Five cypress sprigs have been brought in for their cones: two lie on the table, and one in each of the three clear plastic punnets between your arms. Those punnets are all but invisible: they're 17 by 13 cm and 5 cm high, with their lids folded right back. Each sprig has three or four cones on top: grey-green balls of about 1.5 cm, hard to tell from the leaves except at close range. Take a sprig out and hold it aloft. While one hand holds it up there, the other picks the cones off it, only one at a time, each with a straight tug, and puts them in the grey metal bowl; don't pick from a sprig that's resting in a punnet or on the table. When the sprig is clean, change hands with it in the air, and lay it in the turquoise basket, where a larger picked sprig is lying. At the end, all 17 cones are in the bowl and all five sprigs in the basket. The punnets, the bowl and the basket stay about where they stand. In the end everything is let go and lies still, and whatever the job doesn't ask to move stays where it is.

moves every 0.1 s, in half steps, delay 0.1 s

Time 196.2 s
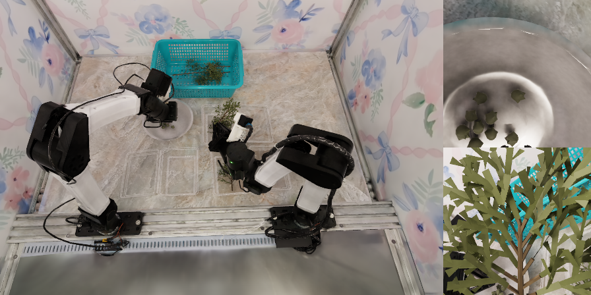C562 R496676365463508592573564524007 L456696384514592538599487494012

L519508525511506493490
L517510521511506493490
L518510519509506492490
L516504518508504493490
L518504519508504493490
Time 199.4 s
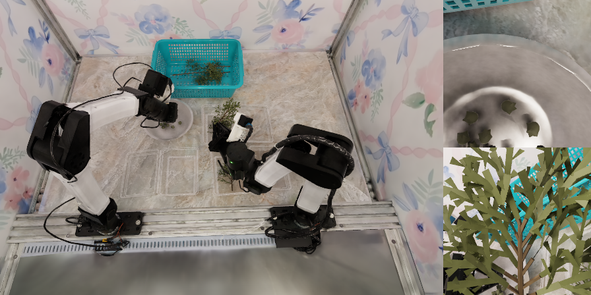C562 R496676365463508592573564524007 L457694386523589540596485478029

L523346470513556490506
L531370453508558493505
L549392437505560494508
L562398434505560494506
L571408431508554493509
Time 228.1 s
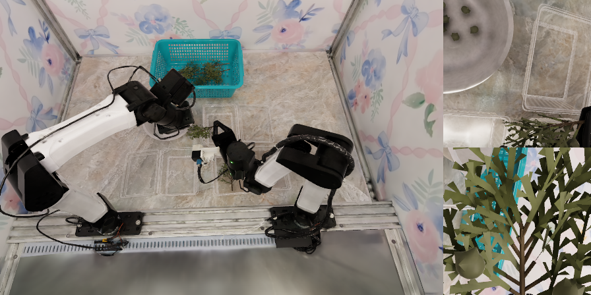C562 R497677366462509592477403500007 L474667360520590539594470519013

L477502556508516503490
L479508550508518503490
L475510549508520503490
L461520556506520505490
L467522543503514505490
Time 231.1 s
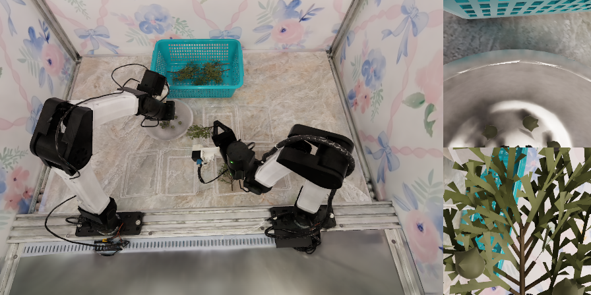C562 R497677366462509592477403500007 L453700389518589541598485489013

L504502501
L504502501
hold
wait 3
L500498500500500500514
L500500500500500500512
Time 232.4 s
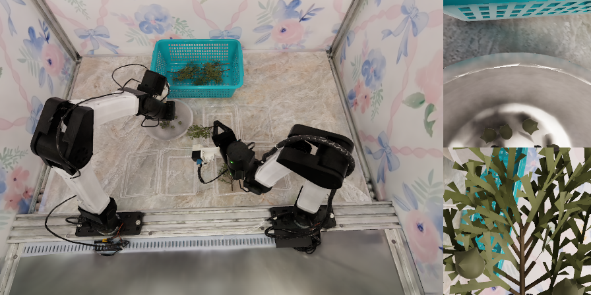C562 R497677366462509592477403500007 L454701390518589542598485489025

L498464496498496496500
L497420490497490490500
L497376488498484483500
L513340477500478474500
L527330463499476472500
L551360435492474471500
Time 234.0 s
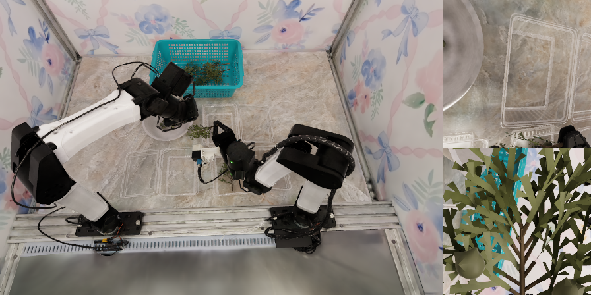C562 R497677366462509592477403500007 L481668365532587538591460514025

L516456447502476484500
L516462441501476486500
L520490442498478486500
L515516461497476488500
L506522479499478492500
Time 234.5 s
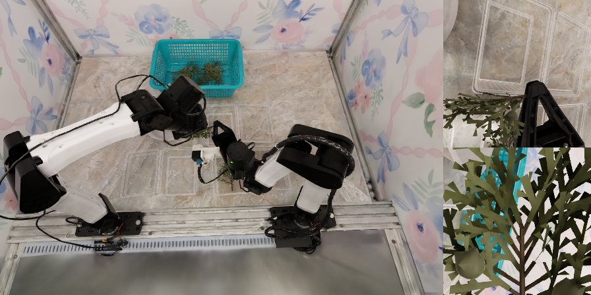C562 R497677366462509592477403500007 L488665353536584540586453520025

L506516505502482494500
L508506522506486492500
L509512527505490494500
L504518524502492497500
L504518521501494498500
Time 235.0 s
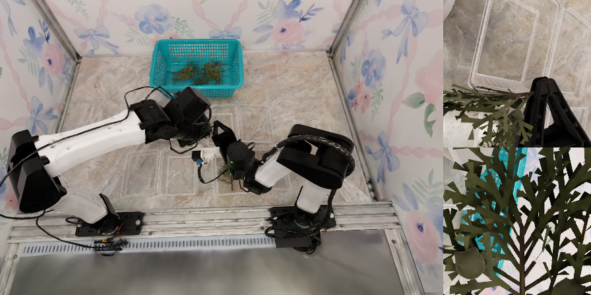C562 R497677366462509592477403500007 L491670353536583542583451525025

L502512520501494498500
L501510518501494498500
L499512517501494498500
L496510515
L496510515
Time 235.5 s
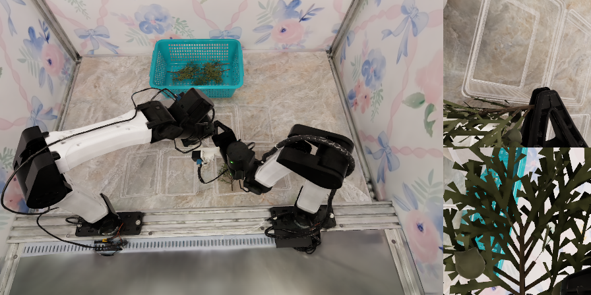C562 R497677366462509592477403500007 L492673355536583542583451526025

L497508513
L496506512
L494504508
L492504507
L492504504
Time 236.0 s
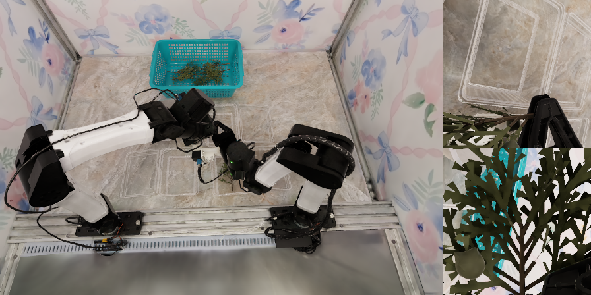C562 R497677366462509592477403500007 L493674356537583543582450526025

L492504504
L492502504
L493502502
hold
hold
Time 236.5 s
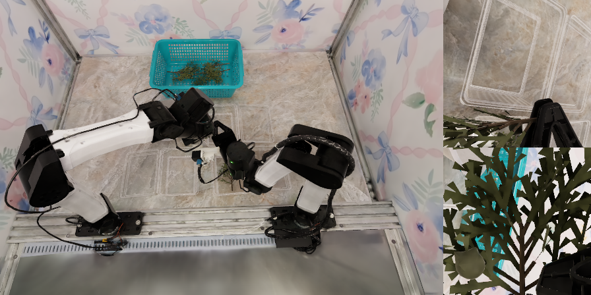C562 R497677366462509592477403500007 L492674357536583543582450527025

hold
hold
L498498499500500500476
L498498499500500500476
L498488483498500499489
L499478466498500499489
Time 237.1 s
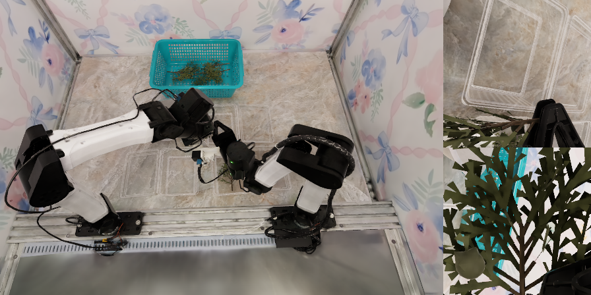C562 R498677366462509592477403500007 L492674357536583543582450528012

L497464442500500500489
L495448422
R505504504 L498444415
R514516508498508493495 L502440400494508495490
R515522510496508492495 L500438403494506495490
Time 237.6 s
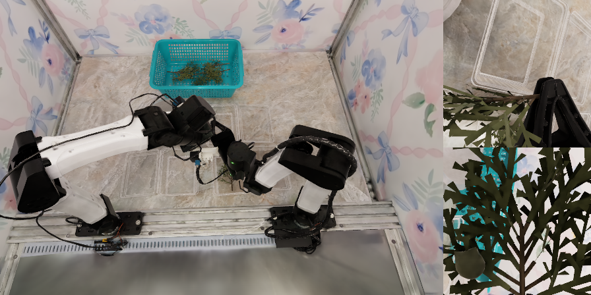C562 R496674365459506591481402498007 L491670348533583545583451528012

R508518503498504493495 L495450435
R502518501498502493495 L493450451
R500516500497500495495 L491452457
R500512500 L493454464502496497490
R498506499 L495454471504496495490
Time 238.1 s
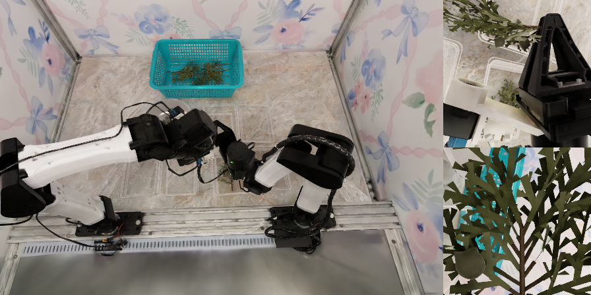C562 R497677366462509592477403500007 L492664334535584541583452527012

L487464507506500499490
L481472541506502502490
L478478567508508506490
L478482580507514508490
L487486579505522509490
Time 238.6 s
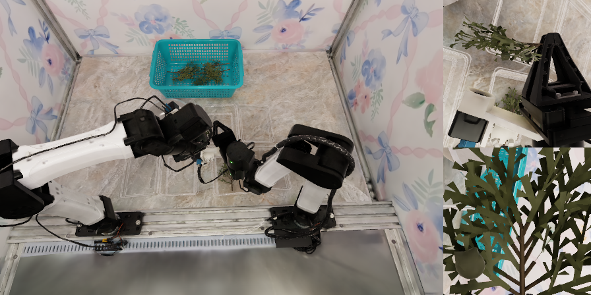C562 R497677366462509592477403500007 L487662340531584544584454529012

L489494575504526511490
L491496577505528509490
L492494575507528508490
L486498573509530507490
L483500570509530507490
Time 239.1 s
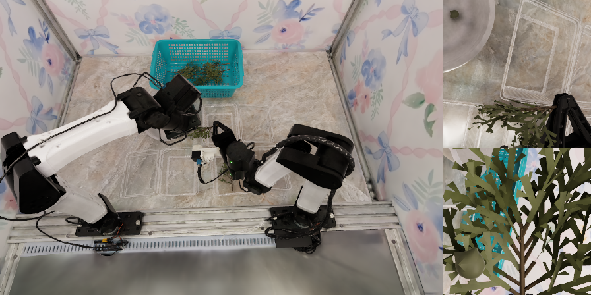C562 R497677366462509592477403500007 L480665357526587542589462524012

L477504568509530507490
L470514561508528509490
L465520554508528509490
L462526549508528509490
L461542543507528511490
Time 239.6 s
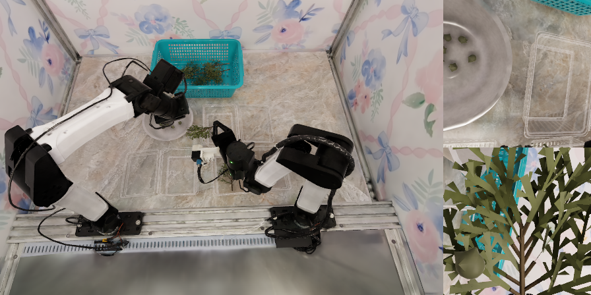C562 R497677366462509592477403500007 L470669370524588542594468514012

L464552543507528511490
L468556541509528512490
R500498500492502519495 L481562541510528510490
R501498498485504539495 L492566539510528510490
R500498500480504548495 L503560538511526509490
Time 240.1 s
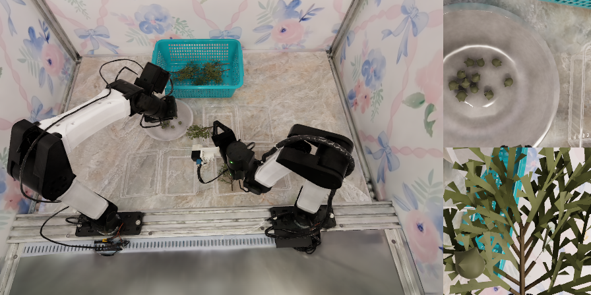C562 R497677366462509592481402502007 L459682376519590540597477505012

R500498500473506567495 L511554534511522506490
R498498499470506578495 L518544532512520504490
R500498500468506579495 L518536529512516501490
R498498499473506567495 L519526525510514500490
R498498499473506570495 L516520522509512502490
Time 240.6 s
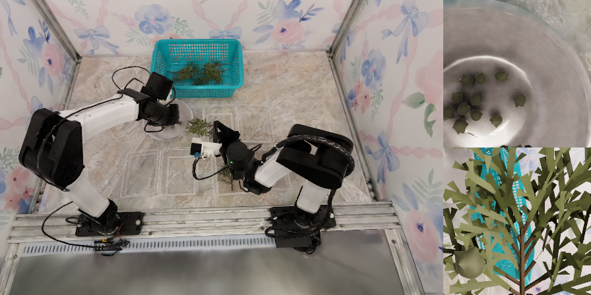C562 R497677366462509592520404517007 L459694379518590539598483495012

R498498499473504567495 L515516520509510502490
R500498500474506566495 L512516517507508501490
R500498500476504560495 L510518513506508502490
R500498500478504557495 L510516513506508502490
R498498499467506584495 L510516513506508502490
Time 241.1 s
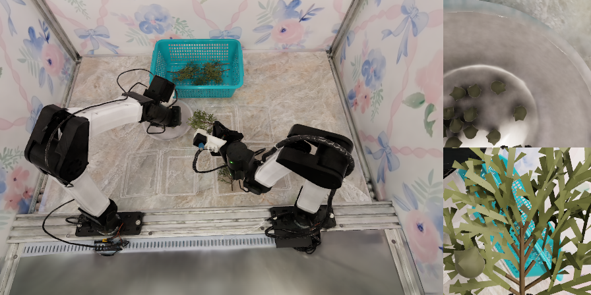C562 R497677366462509592555422530007 L460698381518590540598484492012

R500498500456508611495 L511516511506508502490
R500496500448510632495 L510512510504506501490
R500496500443512644495 L511506509504506501490
R500496500441512650495 L509500507504506501490
R500496500440512651495 L509500507504506501490
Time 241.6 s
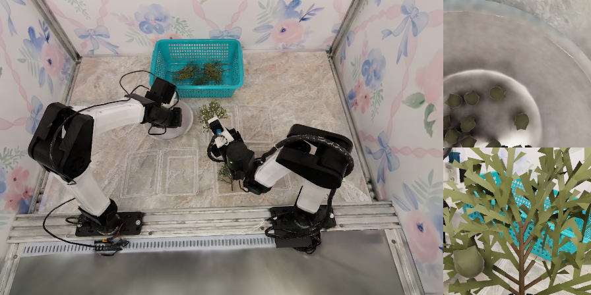C562 R496677365462508592591483539007 L460700382518589541598485491012

R498496499445510638495 L509500505
R498496499452510623495 L509500505
R500496500467506584495 L508500503
R498496499482504549495 L505500504
R498496499491502524495
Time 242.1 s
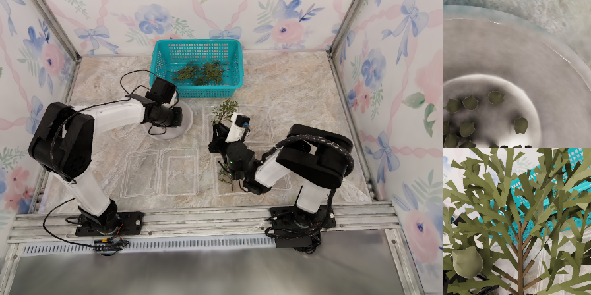C562 R496676365463508592578557526007 L460701383518589542598485489012

R498498499496500512495
hold
hold
hold
hold
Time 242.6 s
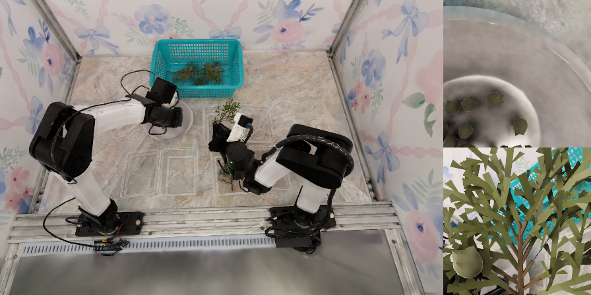C562 R496676365463508592573565524007 L461701383518589542598485488012

hold
L500498500500500500514
L502498501500500500513
L500498500500500500511
hold
hold
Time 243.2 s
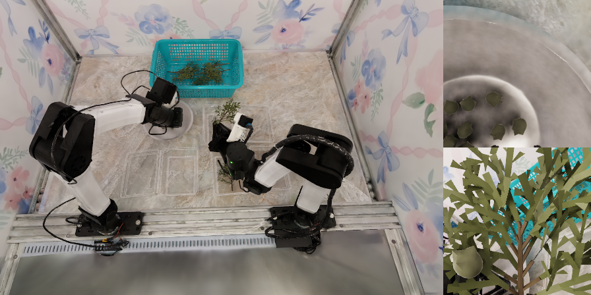C562 R496676365463508592573565524007 L461701383518589542598485488024

hold
L500480500498496496500
L498462499499492492500
L498418493495484483500
L497378488494478475500
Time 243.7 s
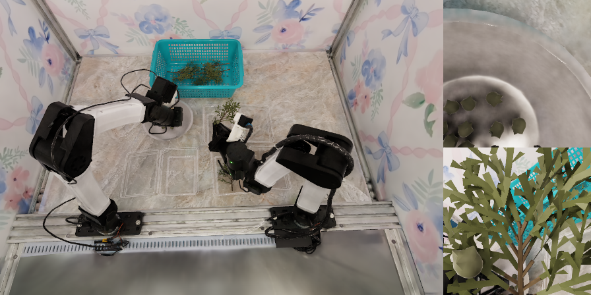C562 R496676365463508592573564524007 L461699383518589541598485489024

L505344481494472465500
L507334475492466461500
L528358458485464460500
L550382445480462461500
L565420439477466464500
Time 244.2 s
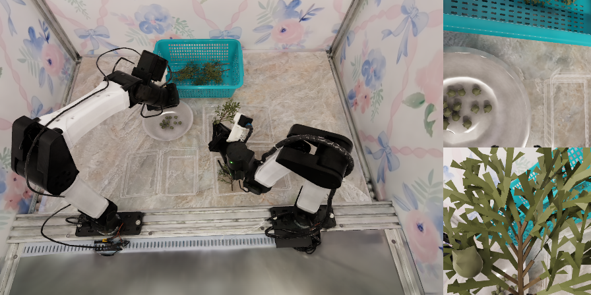C562 R496676365463508592573564524007 L464671384528584547594466505024

L574444438479470468500
L566454448482470471500
L540466465489476479500
L542464469490474480500
L546466467492474481500
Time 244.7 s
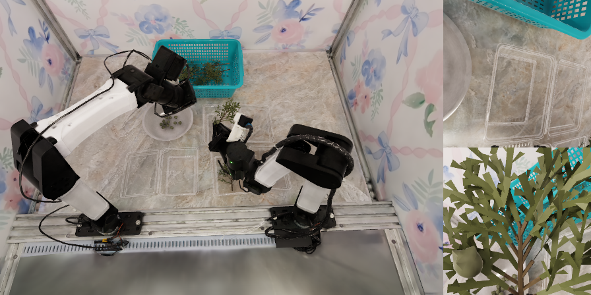C562 R496676365463508592573564524007 L480661374536583543586452519024

L560460463492472478500
L546470470494478482500
L537480463494476482500
L533486455491474483500
L532484449492472481500
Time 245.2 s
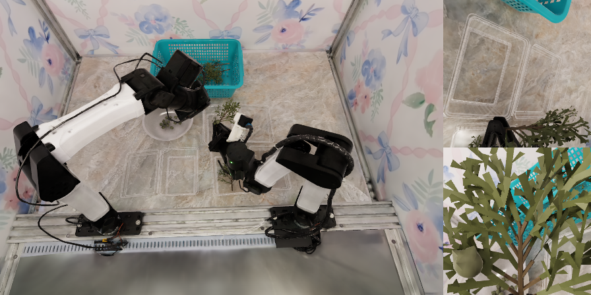C562 R496676365463508592573564524007 L492656367541580545577444531024

L542498449493474479500
L537510463495474481500
L523510480498476483500
L515514504500480487500
L510516520500486490500
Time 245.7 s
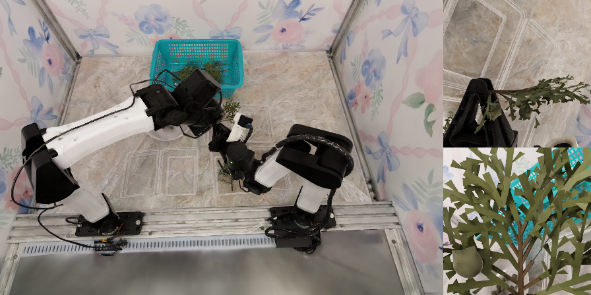C562 R496676365463508592573564524007 L500658358543578545569440539024

L507522526501490493500
L507528523500492497500
L503532522498494499500
L501528518
L499526517
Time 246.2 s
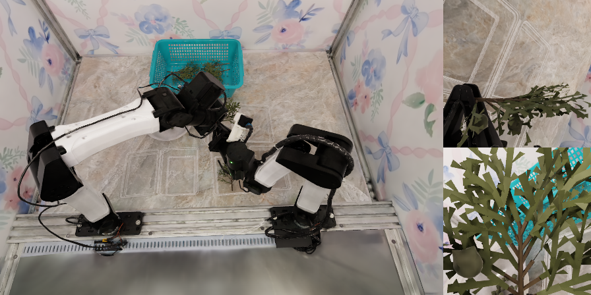C562 R496676365463508592573564524007 L503660361544576547566437541024

L500524516
L500524513
L500524513
L497524513
L497520510
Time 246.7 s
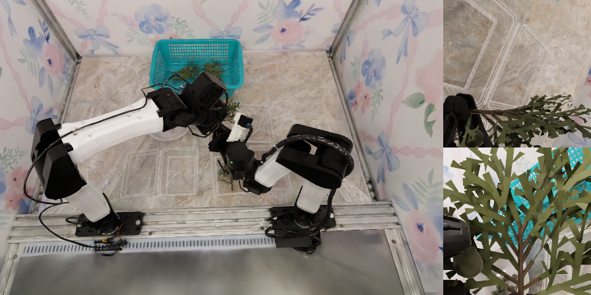C562 R496676365463508592573564524007 L505662363544576548565436541024

L495518506
L495516503
L493514502
L493516502
L493516502
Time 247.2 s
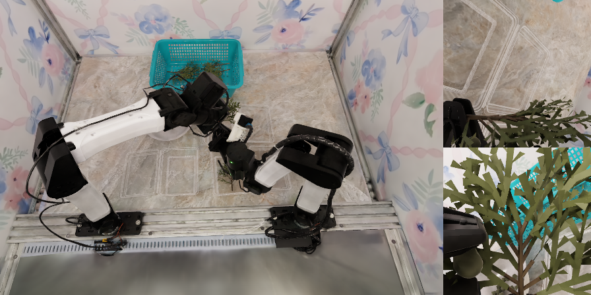C562 R496676365463508592573564524007 L505663364544576548565436541024

L494512501
L497506500
hold
hold
hold
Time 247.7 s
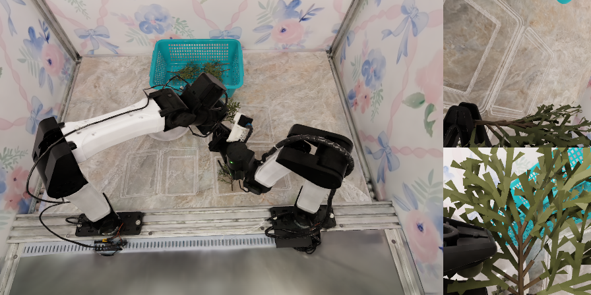C562 R496676365463508592573564524007 L504664364543576548565437542024

hold
hold
L500500500500500500476
L500500500501500498476
L500490474500500500488
L503476451500500500488
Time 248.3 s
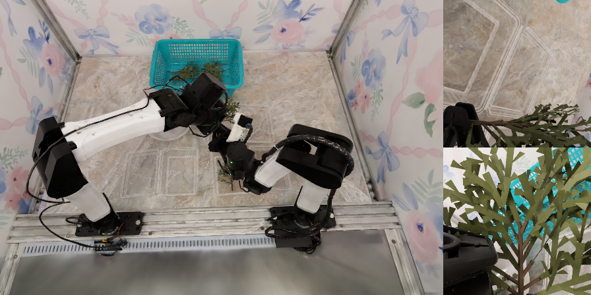C562 R496676365462508592573564524007 L504664364544576548565436542013

L503462428502500501488
L503450406
R505502504 L505440387
R509514507498504493495 L509438375492508497490
R506514502498504493495 L497434404
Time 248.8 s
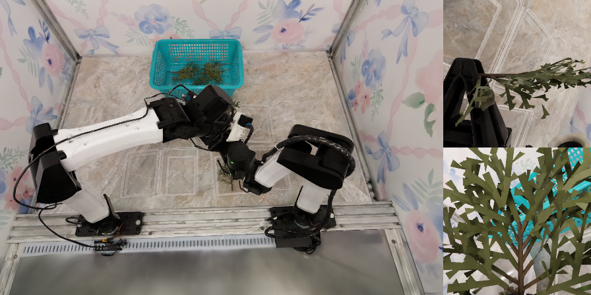C562 R496675365462506592571565525007 L508659348545576547566436539013

R503510500 L486442440500492500490
R501510498 L484450462503490500490
R498508499 L469460507505496504490
R498506499 L457468542506500505490
R498506499 L447470568508506509490
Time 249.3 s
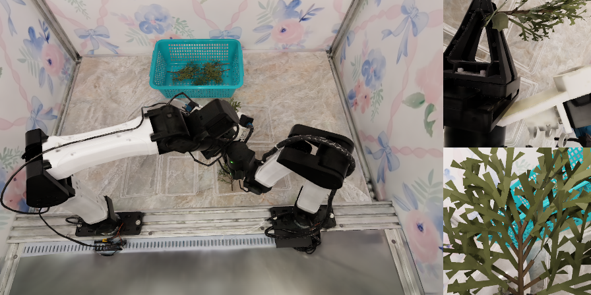C562 R496675366463507593573564524007 L507656342542578546567439542013

R498504499 L448472576510514510490
L453474570509520512490
L473472545507522508490
L471476543508522509490
L467486545507524511490
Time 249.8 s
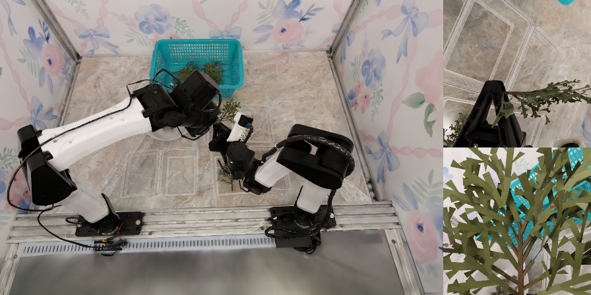C562 R496676366463508593573564524007 L497656358538580547572443539013

L457494555506524515490
L464494546506520512490
L463498537505522514490
L456500534506524515490
L444504540506526515490
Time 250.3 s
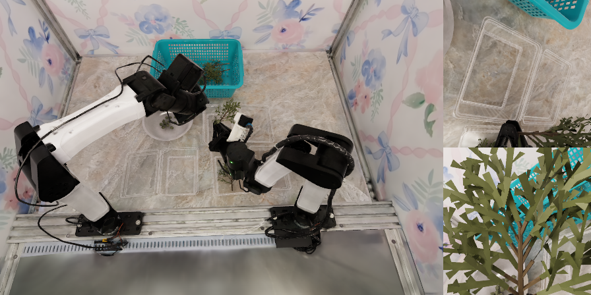C562 R496676366463508593573564524007 L488658368536582545579448532013

L451504533506520512490
L448512521505522514490
L445520512503524515490
L433522514505524517490
L443506514507520511490
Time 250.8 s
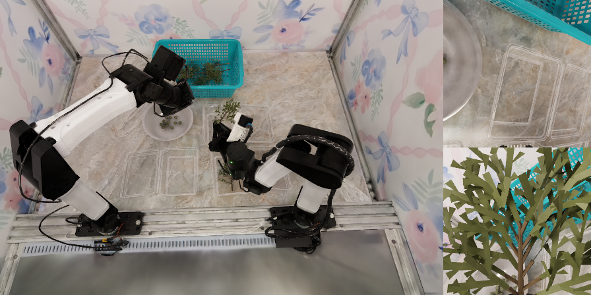C562 R496676366463508593573564524007 L473664376531585542587457524013

L446498514510520510490
L446492514514522508490
L432496518514524511490
L445492515514520508490
L454500517513522510490
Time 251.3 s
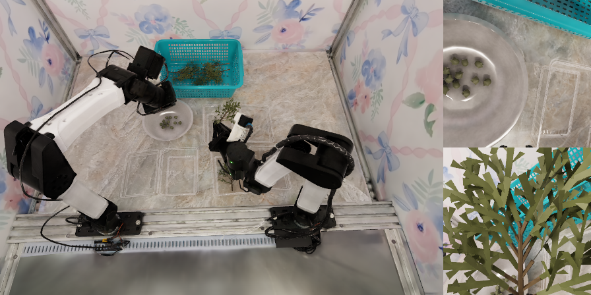C562 R496676366463508593573564524007 L460670379527588540591464519013

L458512518514524511490
L450524522513526513490
L461516520513522510490
L477526523514522511490
L493544525513524513490
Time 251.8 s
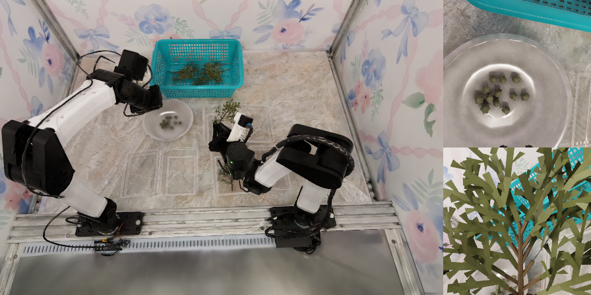C562 R496676366463508593573564524007 L449676382524589540595470509013

L495568526510524516490
L497550523509518512490
L500544526511516511490
L503532528514514508490
L506536528514512508490
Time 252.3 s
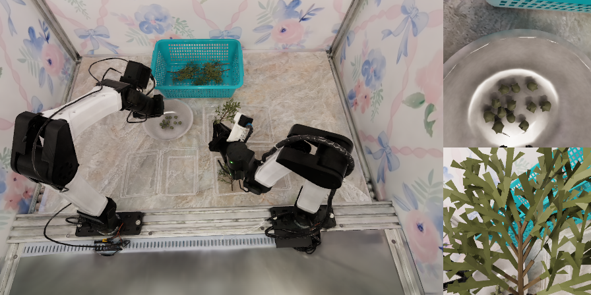C562 R496676366463508593573564524007 L448689384522589539597477497013

L506534522511510509490
L505526519509508507490
L507518521509508507490
L508514519509508507490
L506516515508506506490
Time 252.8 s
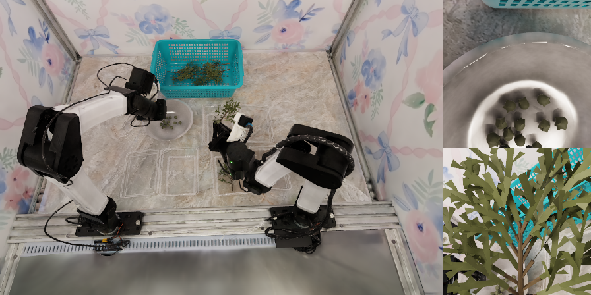C562 R496676366463508593573564524007 L448697386520589540598481493013

L504514511506506505490
L507510508506506505490
L508508509506506505490
L508510509506506505490
L508510509503506505490
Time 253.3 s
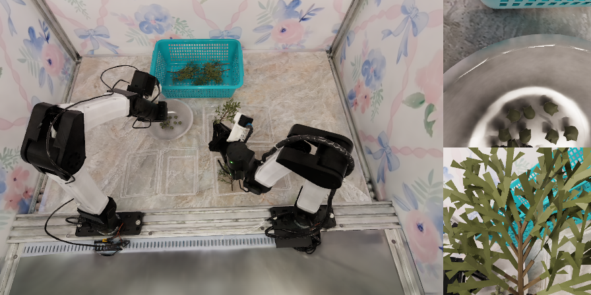C562 R496676366463508593573564524007 L448699387519589541598483491013

L506506505502504504490
L506500505503504502490
L506494505504504501490
L506494505504504501490
L506494505
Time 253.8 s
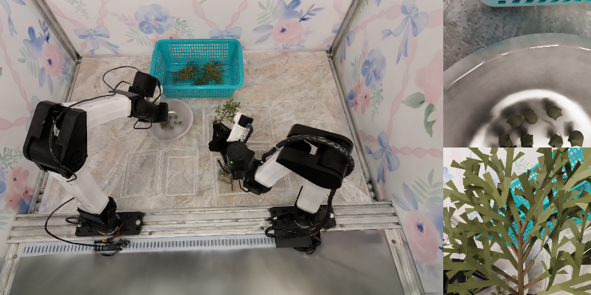C562 R496676366463508593573564524007 L448701388519589541598484490013

L506496502
L506496502
L503496502
L500496503
L499496502
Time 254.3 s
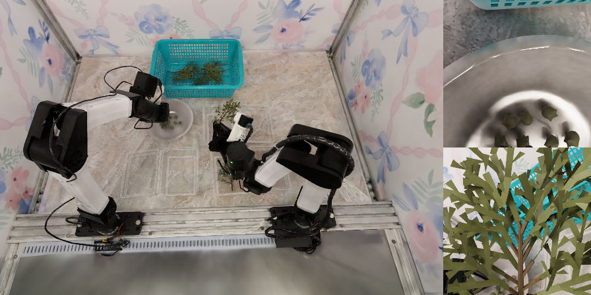C562 R496676366463508593573564524007 L449701388519589541598484488013

L499496502
L500496503
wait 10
L499498502502500501514
L499498502502500501512
L500498500500500500510
hold
hold
hold
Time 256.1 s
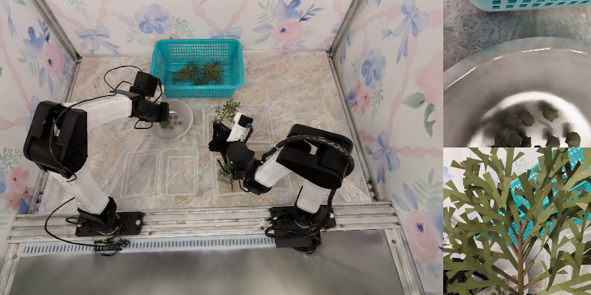C562 R496676366463508593573564524007 L449701388519589542598485489025

L500482497498496499500
L498464496497494498500
L497422490495486493500
L495388483493480489500
L502364471491474485500
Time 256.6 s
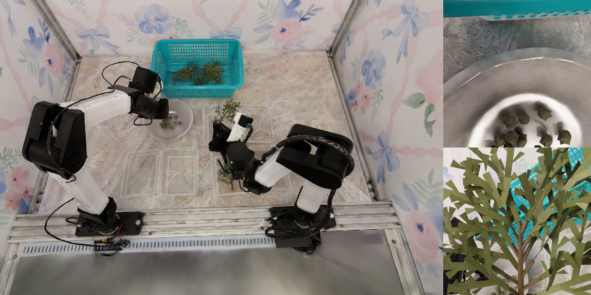C562 R496676366463508593573564524007 L449694389519589542598484491025

L511362460487472485500
L540390440480468484500
L564416428472466483500
L572454424471468488500
L567476431475470490500
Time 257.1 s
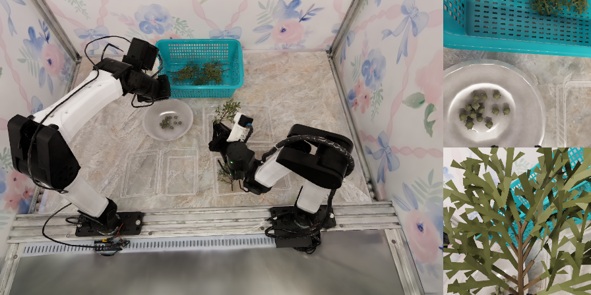C562 R496676366463508593573564524007 L459666386523587544596472504025

L558494442477468494500
L532508462478474498500
L536508470483474499500
L545508469484474498500
L558504464484474498500
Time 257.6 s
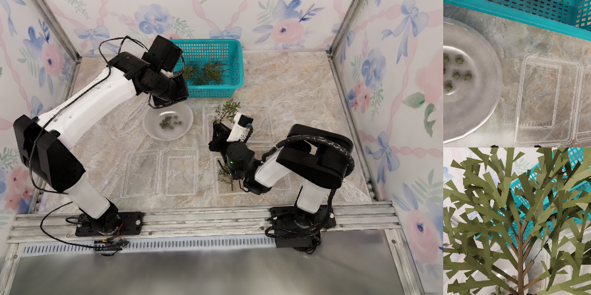C562 R496676366463508593573564524007 L472660377524588540593467517025

L546506470487480497500
L540506468488478499500
L538506461486476499500
L552502457486474499500
L540506465487480500500
